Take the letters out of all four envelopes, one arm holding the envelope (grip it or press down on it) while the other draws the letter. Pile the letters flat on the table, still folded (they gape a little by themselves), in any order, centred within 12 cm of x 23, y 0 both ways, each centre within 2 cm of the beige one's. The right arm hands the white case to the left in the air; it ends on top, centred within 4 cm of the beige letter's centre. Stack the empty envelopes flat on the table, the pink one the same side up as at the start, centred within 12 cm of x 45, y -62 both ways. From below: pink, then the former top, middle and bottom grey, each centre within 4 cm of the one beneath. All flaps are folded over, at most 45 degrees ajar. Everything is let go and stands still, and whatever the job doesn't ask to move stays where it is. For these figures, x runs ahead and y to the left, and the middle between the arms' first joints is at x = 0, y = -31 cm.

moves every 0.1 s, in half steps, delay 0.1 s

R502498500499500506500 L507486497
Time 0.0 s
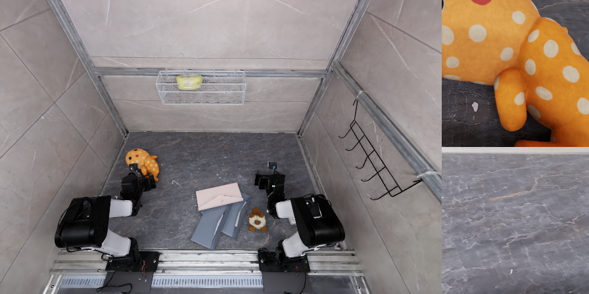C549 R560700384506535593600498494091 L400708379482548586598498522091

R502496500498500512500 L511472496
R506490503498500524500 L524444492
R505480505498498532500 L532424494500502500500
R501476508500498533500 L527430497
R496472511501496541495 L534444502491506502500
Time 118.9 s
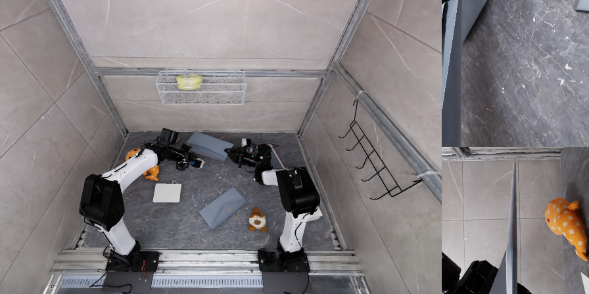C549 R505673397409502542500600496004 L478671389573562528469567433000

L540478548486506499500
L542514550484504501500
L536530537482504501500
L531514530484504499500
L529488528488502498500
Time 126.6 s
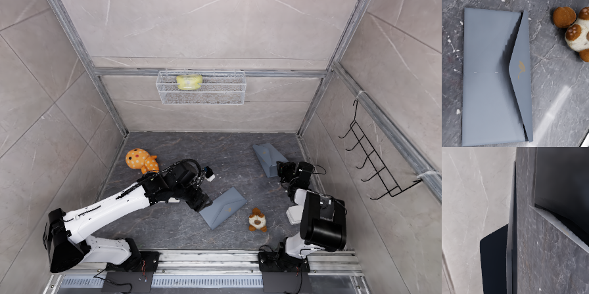C549 R573691392475535590507594466004 L486675336556580521561478424067

R501554506 L537570511487498492494
R503552507 L543566510488500490500
R503536507 L546568513486498487491
R502520509506500499496 L550562515487498483491
R502520509 L554568516487498481495
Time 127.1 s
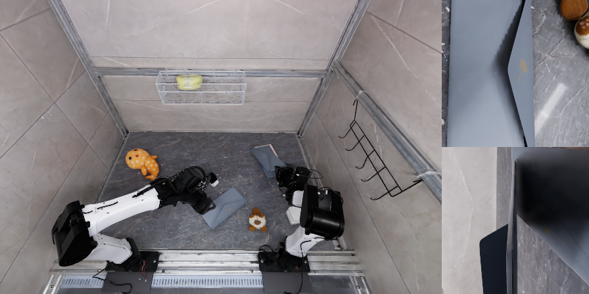C549 R572700391475536590507593464004 L490689336557581517561473426056

R501518506 L556574516485498481493
R501514504 L558572517487498481494
R502512502 L556560518489498482500
R502512502 L558556517491498484500
R502512502 L560554515493500484500
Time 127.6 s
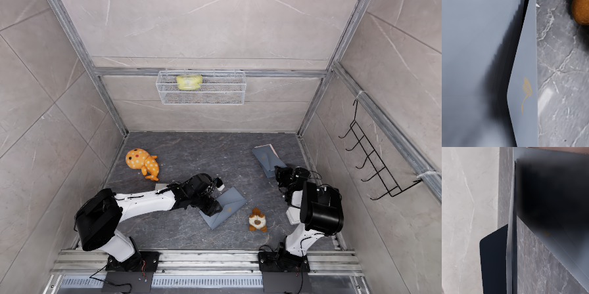C549 R573701392475535591507594466004 L498705339561578511560463429048

R502512502 L547540509494500489500
R502510502500500500540 L544536506496500491500
R500508500498500500540 L546528502498502491500
R500506500498500500538 L540524501497502493500
R500504500494500499512 L534520502497502495500
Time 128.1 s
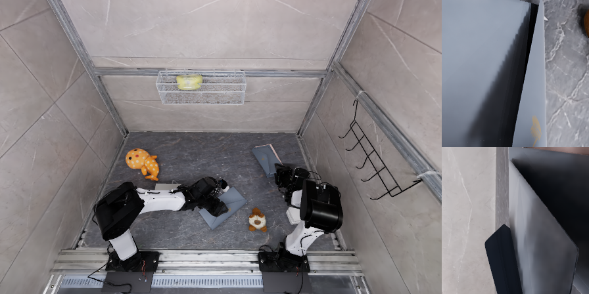C549 R573702392475535590507594466048 L505715341563577510560460431048

R500510502487500495506 L531510506497500493500
R500518502475500493500 L529502507499500494500
R501518506468500488500 L526500505
R501504508476498489500 L520496504
R495506505474496489500 L522492500499500496460
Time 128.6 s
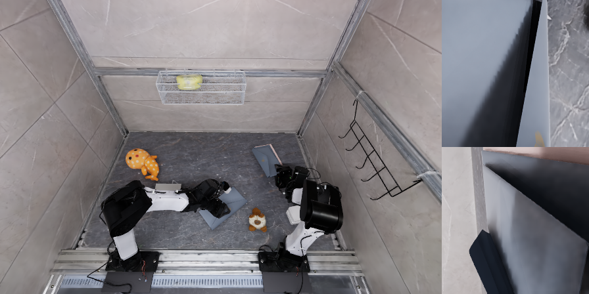C549 R574706393477547585508588454054 L507716341564576510559459431048

R494512499472496489500 L523490498498500498460
R494512499470496488500 L523488496498502498472
R494508501474496489500 L516496493498500502491
R494506499477498490500 L504506491497498508500
R492506497481498492500 L502506490497498508500
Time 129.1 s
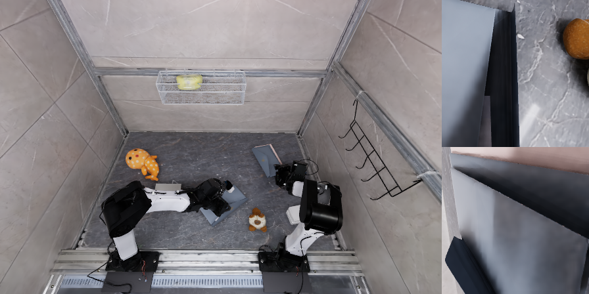C549 R574709393479560577512580441054 L511713340568573510556457429000

R492502497487498494500 L501506492495498507500
R494496499491496494500 L499506494495498507500
R495492503497496495500 L497506493495498507500
R495488505 L497506493495498505500
R495486507 L497506493495498505500
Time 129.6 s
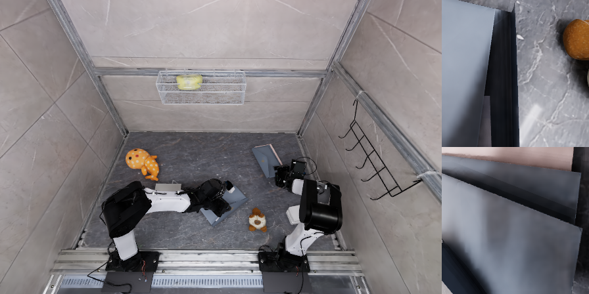C549 R574711392480566572513575435054 L511713340567573511557458429000

R495486507 L497506493493498505500
R497488506 L497506493495498505500
R498492502 L497508495495500505500
R500494500 L495508495
R500494500 L495508495
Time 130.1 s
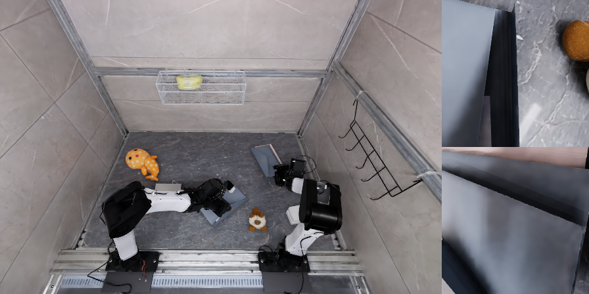C549 R573711392480566572515575435054 L512713340567574511558458430000

R500494502 L495510495
R500496502 L495510495
L495510495
L495510495
L497508495
R504498491 L494496499504502503500
R506498479 L491480502508504503500
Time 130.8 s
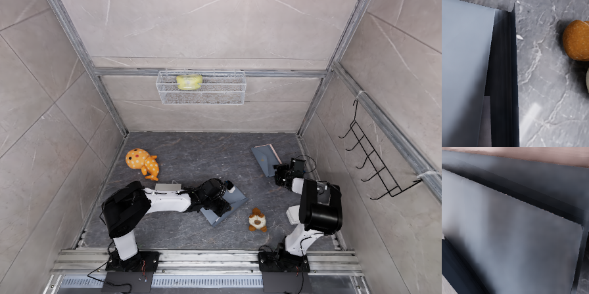C549 R573710393480566572515575436054 L511712340566574511558458430000

R511492461 L488452510520508504500
R514492444 L485424516530510505500
R514498446493500503500 L488416522532510502500
R509474449493498505500 L498388534545512498500
R503450452491496504500 L502366543556516494500
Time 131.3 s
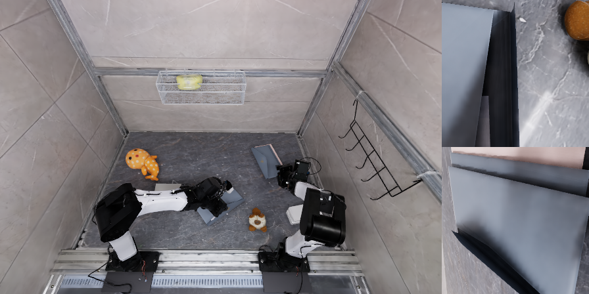C549 R575704388482564575516577438054 L507708339561579511558466426000

R490438457492494509500 L501364547564518494500
R481432472496492511500 L501370549567520492500
R464460485497486518500 L500390547568522494500
R452488487494482521500 L498404546568522496500
R443504489495480526500 L500404547570522495500
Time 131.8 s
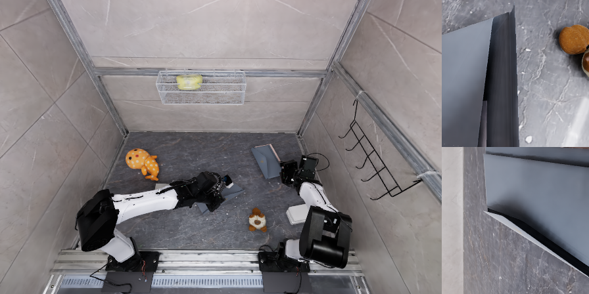C549 R573690383477561576516579441054 L503692343561575527547493412000

R436502496499478526500 L498402546570520493500
R433498500503478529500 L498404546570520493500
R434498504505478527500 L498406546571520491500
R434500504505478527500 L497408548573520491500
R434506504503478529500 L495410552573520491500
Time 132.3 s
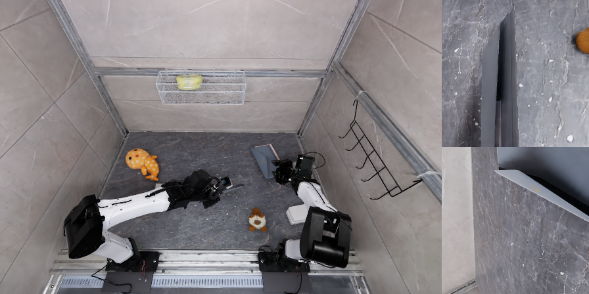C549 R562687384460555574514583446054 L501684347563567539532523408000

R435510502503478529500 L487416561573518489500
R435510500503478529500 L484422564574518487500
R435506500503478529500 L481430568576520487500
R435504500505478529500 L484430566576522487500
R436502503505476527505 L486426565578524486500
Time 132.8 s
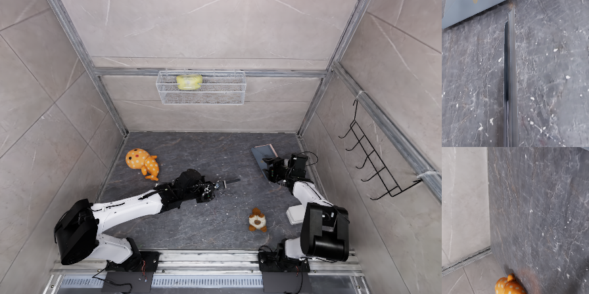C549 R550685386445545570509587451054 L493684356564557551520552417000

R437504501505476527505 L489420561578526484500
R437502501505476527500 L487416559580528484500
R437502499505476527500 L488414557580528484500
R437500499505478527500 L488418555580528484500
R437500499505478527500 L489426551579530488500
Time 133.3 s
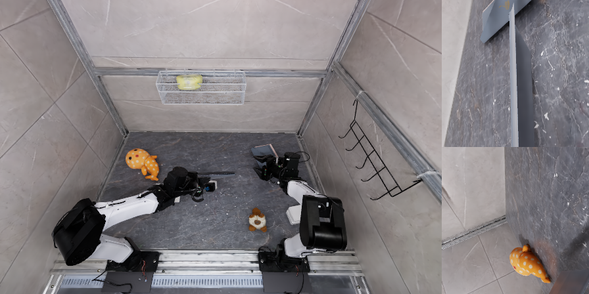C549 R539683387431533564503590456058 L487683366571541557509576435000

R439498499505478527500 L485432548579530490500
R441498499505476525500 L483432546581530491500
R442498497505476525500 L482430543581530491500
R442496497507476526500 L482430541583530493500
R443494498507476526500 L483428536581528493500
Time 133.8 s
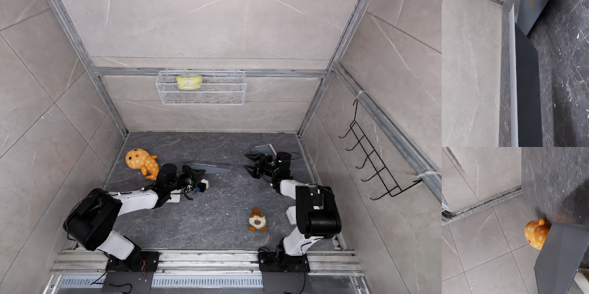C549 R528682389421521557496592460058 L481684375578527557501590457000

R450492497508478524500 L485428528575526491500
R460492497507482520500 L491428517567522492500
R466488496507484516500 L496428509556518492500
R472488497508486514500 L499428506550514493500
R476492500506488511500 L499434508542510492500
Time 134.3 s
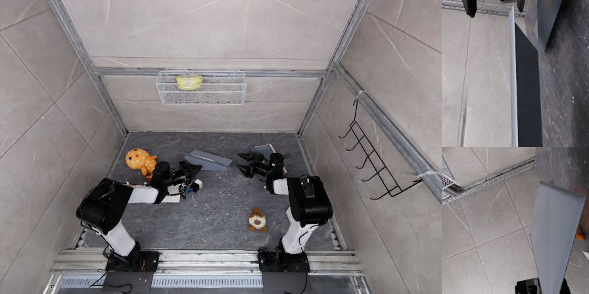C549 R519681389413509549489592463058 L478683380585513551496598481000

R478496500504490511500 L498438512538506493500
R482500501502490509500 L496442511534504492500
R482500501502490509500 L498442510532504492500
R482502501502490509500 L498442510530502491500
R486504499501492506500 L498446510528502493500
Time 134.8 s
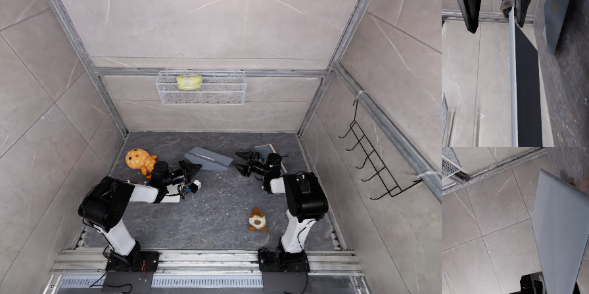C549 R516679389411504545486593465058 L478682380586510550496599487000

R491506496499492504500 L498446510526500493500
R496508497499494504500 L498450510524500492500
R496510497 L499462506518500493500
R496512499 L500474502513500496500
R498512500 L498486500507500497500
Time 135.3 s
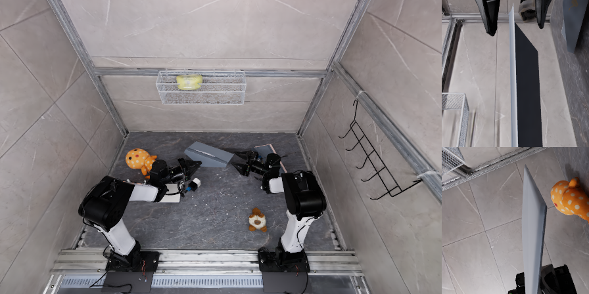C549 R515678389410501544485593466058 L478676381587502550499600497000

R498510498 L498494500
R498504498
hold
hold
hold
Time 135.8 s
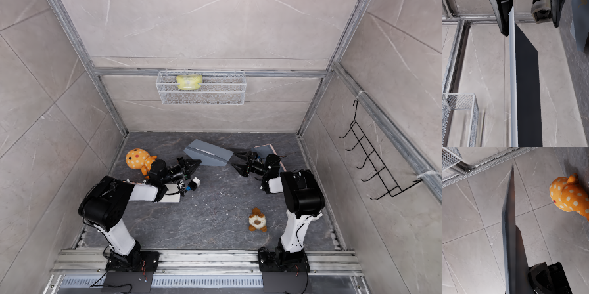C549 R514679389409501542485592465058 L477674381587501550500600499000

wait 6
R495502505500500500495
R488500508500500500495
R473498515500498500477
R460494519500498500480
R462496519498498500481
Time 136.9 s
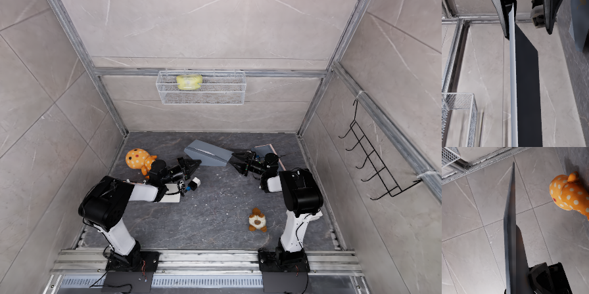C549 R511678390408500540485593466035 L477675381587501550500600498000

R472502519496502499491
R487508514494504499485
R496510511494506497490
R499510508494504497488
R497506508496504497493
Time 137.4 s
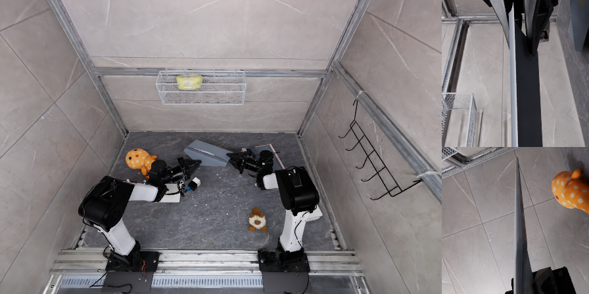C549 R507678392408501539486593465013 L477675381587501550500600498000

R497504508498504498494
R497504508
R497504508
R497504508
R497504508498504500494
